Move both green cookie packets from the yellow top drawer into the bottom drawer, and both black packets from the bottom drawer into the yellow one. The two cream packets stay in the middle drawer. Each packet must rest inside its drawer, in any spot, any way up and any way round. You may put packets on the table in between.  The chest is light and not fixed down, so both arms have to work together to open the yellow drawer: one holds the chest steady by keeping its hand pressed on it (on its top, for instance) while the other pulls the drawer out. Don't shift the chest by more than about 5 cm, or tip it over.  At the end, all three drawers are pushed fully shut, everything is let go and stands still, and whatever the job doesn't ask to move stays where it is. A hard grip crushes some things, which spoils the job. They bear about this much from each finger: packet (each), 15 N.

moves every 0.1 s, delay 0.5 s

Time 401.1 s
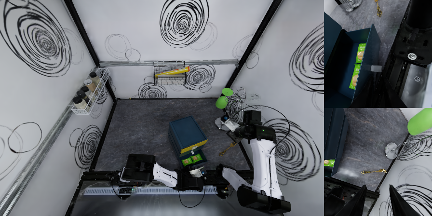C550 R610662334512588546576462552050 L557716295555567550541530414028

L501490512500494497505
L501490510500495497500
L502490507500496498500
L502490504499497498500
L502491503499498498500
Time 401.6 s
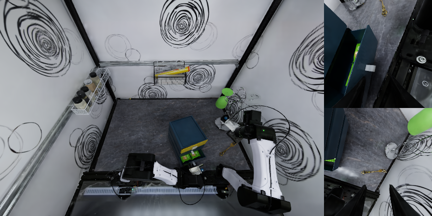C550 R610662334512588546576462552050 L556716298553567552545530416056

L503490502499498498500
L503490502499498498500
L503490502
L502491501
L501493501
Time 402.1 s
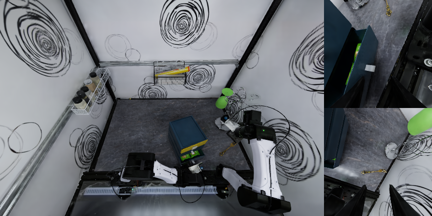C550 R610662334512588546576462552050 L556716300552566554548530417059

L501494500
L502494500
L502495500
L502497499
L501499499
hold
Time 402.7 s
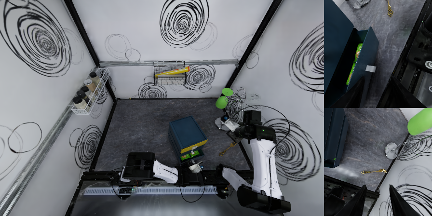C550 R610662334512588546576462552050 L556715301551567554549529418059

hold
L498501506500499500500
L496501512500498500500
L495501517500497500500
L494501519500496500500
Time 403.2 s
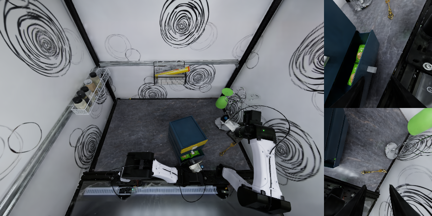C550 R610662334512588546576462552050 L556713301552566554550528418059

L495502512
L495503509
L495504508500500501500
L495504507
L494505507500500501500
L494505506
L495506503
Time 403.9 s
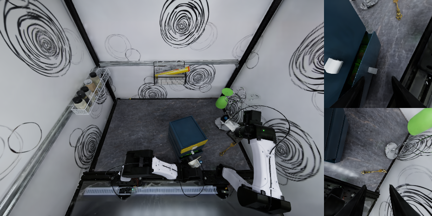C550 R610662334512588546576462552050 L555713307550566557554528421059

L495506504500501501500
L495507504
L494507505
L493507506
L494507503
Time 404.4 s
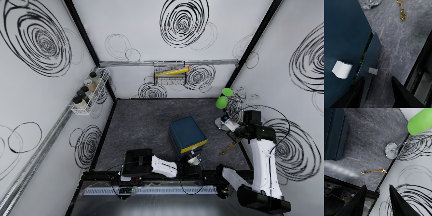C550 R610662334512588546576462552050 L555712310549565558556528422059

L495507500
L496507500
L496507500
L495507500
L495507500
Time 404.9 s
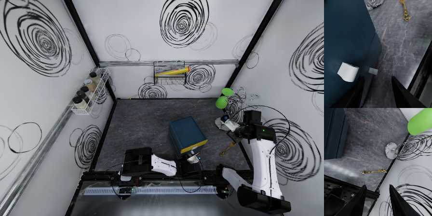C550 R610662334512588546576462552050 L554712312548565559557528423059

L496507500
L497506500
L497504501
L498503501
L498503501
L498502501
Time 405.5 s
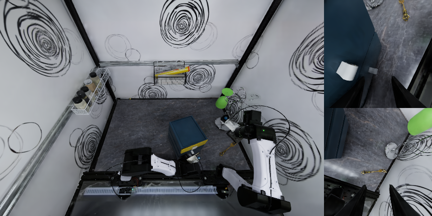C550 R610662334512588546576462552050 L554712312549565558556527422059

L498502501
L498502501
L498502501
L499502501
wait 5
L501501495
L502501489500502501500
L504501480500504501500
L507501471500507500500
L508500469500508500500
L509500467500508499500
L496488470495511497495
L483476471491515495495
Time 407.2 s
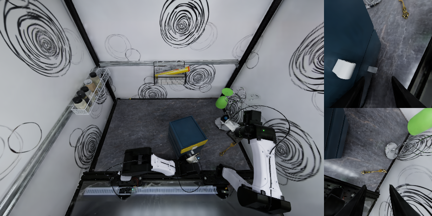C550 R610662334512588546576462552050 L553713312549566557555528421059

L473463470487518492490
L476451467485520488490
L475454471485518488490
L469464475486516491490
L464475480488513494490
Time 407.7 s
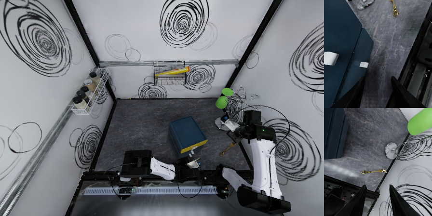C550 R610662334512588546576462552050 L552714305552567554549529417057

L463480483489510495490
L472486485492508496490
L475490496493507497490
L476492507494507498490
L481494508495506498490
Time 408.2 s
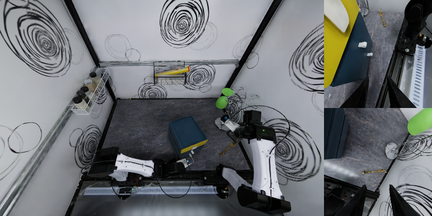C550 R610662334512588546576462552050 L538696299568564536539510408039

L487494512496508498490
L492497514497510498490
L495499512498510499492
L496497514498510498494
L498494513499512496495
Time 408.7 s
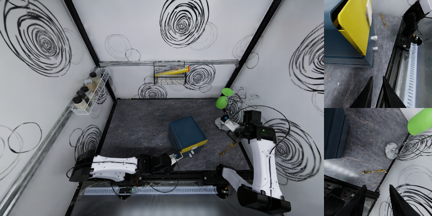C550 R610662334512588546576462552050 L524691303571563532539502408021

L500493512499511496500
L506492511499511496500
L514492506499512495500
L517489503500512494500
L523481503501510492500
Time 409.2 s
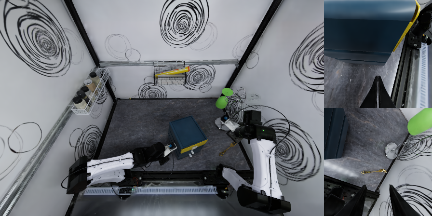C550 R610662334512588546576462552050 L518691315570564532541501409002

L530475500503509491500
L532475500503508491500
L527477498503507491500
L525478497503507491500
L525478496503507491500
